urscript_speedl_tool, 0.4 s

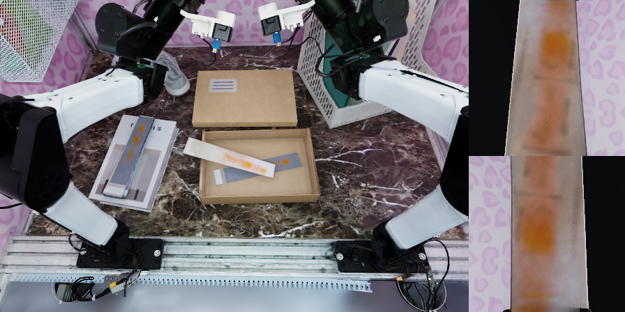R 79 233 515, -62 -56 55, -2 -69 -72, 36. L -58 242 515, 66 -57 48, 5 67 74, 42. Camera 713, -4 87 49, 100 4 0

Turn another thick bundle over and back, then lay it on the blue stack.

speedl(in_tool([0.096, -0.087, -0.115, 0.85, 0.00, 0.70]), a=5) # right
rq_move(189) # right
speedl(in_tool([0.096, 0.074, -0.119, -0.84, -0.05, -0.71]), a=5) # left
rq_move(184) # left
